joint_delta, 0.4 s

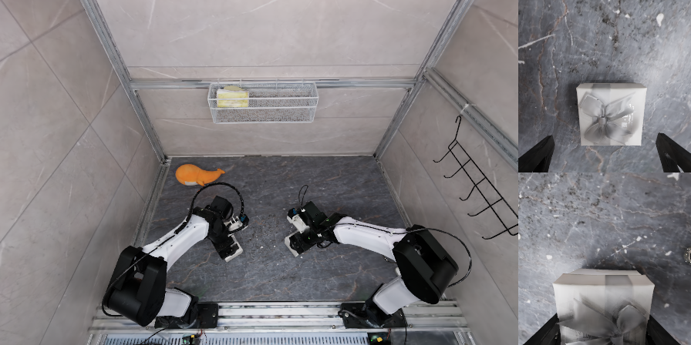R joints 39 90 47 -28 -6 6, 244 -89 49, 20 28 -94, 57 -81 -12, 72. L joints -22 80 47 -48 6 35, 230 193 74, 11 -16 -98, -84 -54 0, 94. Camera -122 67 901, 64 0 -76, 0 -100 0

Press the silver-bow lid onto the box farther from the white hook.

R539566566432556537497 L500500500500500500501
